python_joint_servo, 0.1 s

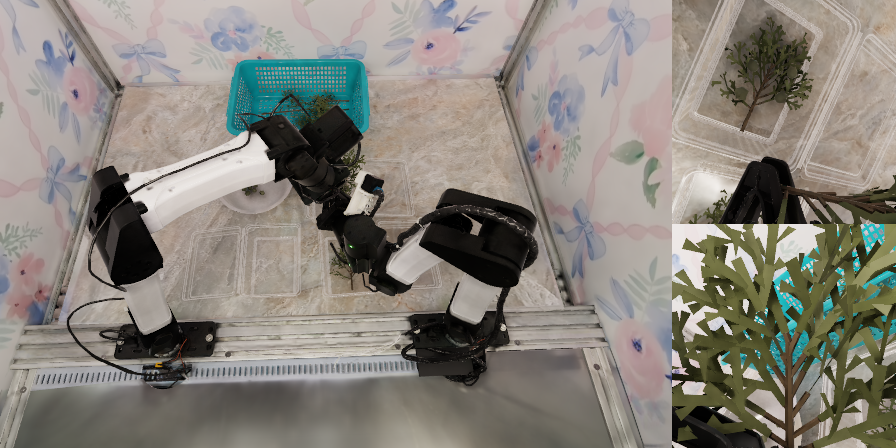R joints 60 97 20 71 40 43, 278 -44 137, 94 33 -8, 21 -74 -64, 7. L joints -56 106 97 -58 -11 -84, 267 -44 173, 36 -23 -90, 42 -83 38, 25. Camera -169 -39 838, 46 -2 -89, -4 -100 0
right.servo_j([1.047, 1.689, 0.349, 1.246, 0.704, 0.754])
right.gripper.move(0.007)
left.servo_j([-0.984, 1.846, 1.694, -1.005, -0.193, -1.460])
left.gripper.move(0.025)

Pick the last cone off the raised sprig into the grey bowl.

right.gripper.move(0.000)
left.servo_j([-0.984, 1.846, 1.694, -1.006, -0.195, -1.457])
left.gripper.move(0.024)
